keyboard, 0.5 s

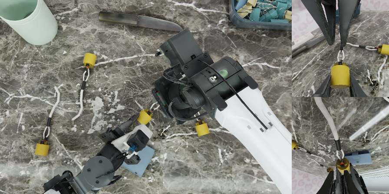R 46 642 88, -37 93 -5, 53 17 -83, 18. L 2 682 49, 60 34 73, 69 24 -68, 31. Camera 768, 2 99 16, 100 -2 0

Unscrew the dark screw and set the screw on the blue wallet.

R> d1 f3 s1 x1 L> x31
